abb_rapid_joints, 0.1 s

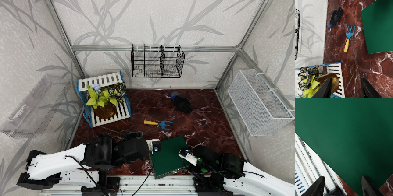R joints 60 33 30 -59 -1 0, 78 -165 102, 22 42 -88, 87 -50 -2, 60. L joints -82 62 79 -73 -36 21, 130 86 308, 65 -36 -67, -74 -11 -66, 48. Camera -123 59 883, 65 0 -76, 0 -100 1
T_ROB_R: MoveAbsJ [59.7,33.0,30.1,-59.3,-1.0,-0.2], vmax, fine, tool0;
T_ROB_R: g_MoveTo 59.8;
T_ROB_L: MoveAbsJ [-82.4,62.4,78.7,-72.6,-36.0,20.6], vmax, fine, tool0;
T_ROB_L: g_MoveTo 47.9;

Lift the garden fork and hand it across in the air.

T_ROB_R: MoveAbsJ [58.2,36.4,34.4,-60.5,-0.6,-1.5], vmax, fine, tool0;
T_ROB_R: g_MoveTo 58.8;
T_ROB_L: MoveAbsJ [-73.8,59.4,74.9,-56.1,-45.0,53.8], vmax, fine, tool0;
T_ROB_L: g_MoveTo 54.0;
